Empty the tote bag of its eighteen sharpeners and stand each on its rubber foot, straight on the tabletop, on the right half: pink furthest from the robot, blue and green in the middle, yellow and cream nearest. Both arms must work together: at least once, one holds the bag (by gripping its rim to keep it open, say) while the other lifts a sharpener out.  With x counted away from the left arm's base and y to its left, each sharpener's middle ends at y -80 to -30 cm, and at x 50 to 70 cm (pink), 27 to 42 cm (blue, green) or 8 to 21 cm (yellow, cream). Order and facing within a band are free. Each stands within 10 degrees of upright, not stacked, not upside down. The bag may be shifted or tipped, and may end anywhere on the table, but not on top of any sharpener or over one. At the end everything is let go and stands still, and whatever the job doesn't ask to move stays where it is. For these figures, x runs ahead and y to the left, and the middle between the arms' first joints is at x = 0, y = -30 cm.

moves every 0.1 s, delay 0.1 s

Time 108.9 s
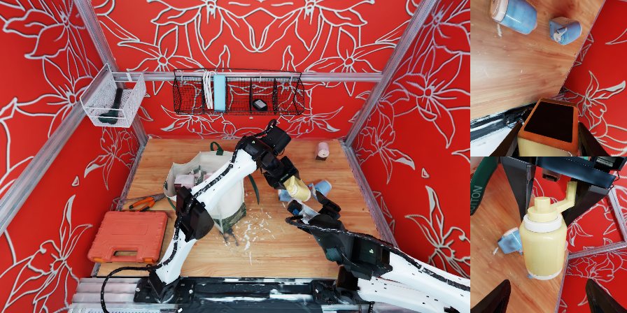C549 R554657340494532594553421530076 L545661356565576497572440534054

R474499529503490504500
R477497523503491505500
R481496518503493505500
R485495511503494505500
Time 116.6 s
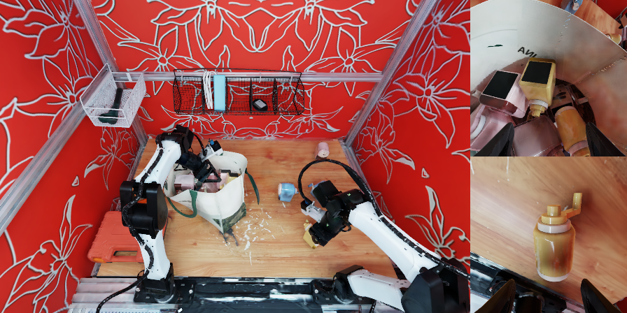C549 R571694323500600500581499558066 L476673374571571500536464414072

R501485496
R501484497
R500483498
R500484498
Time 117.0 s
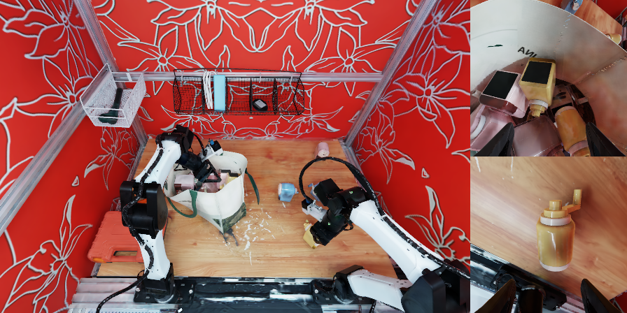C549 R572691322500600499581500558066 L476673374571571500536464414072

R501484498
R501488498
R501491498
R500493498
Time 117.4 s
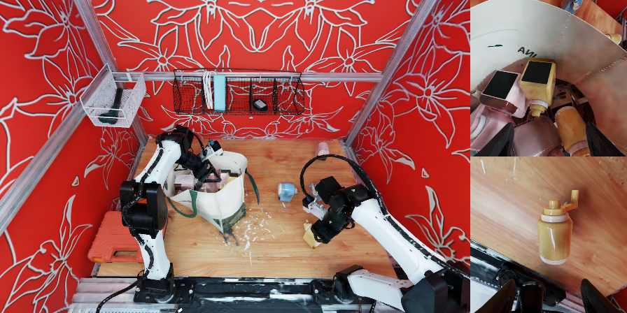C549 R572688322500600499581500558066 L476673374571571500536464414072

R500493498
R500493499
R500494499
R500496499
